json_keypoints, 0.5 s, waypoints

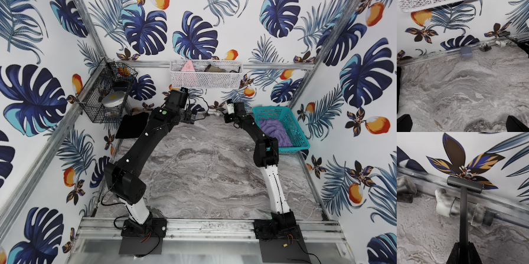R 680 -127 61, 73 31 -61, 36 -93 -5, 9. L 451 142 313, 77 -8 -63, -20 -97 -12, 93. Camera -125 63 881, 63 0 -78, 1 -100 1
{"right": {"points": [593.0, -164.5, 133.8, 675.3, -113.6, 61.4, 685.7, -140.8, 59.9]}, "left": {"points": [358.0, 152.1, 388.2, 439.5, 87.2, 306.2, 462.2, 196.6, 319.4]}}

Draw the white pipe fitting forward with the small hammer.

{"right": {"points": [583.2, -164.0, 131.4, 666.7, -117.4, 58.1, 673.9, -136.1, 57.2]}, "left": {"points": [358.0, 152.1, 388.4, 439.6, 87.3, 306.5, 462.2, 196.7, 319.7]}}
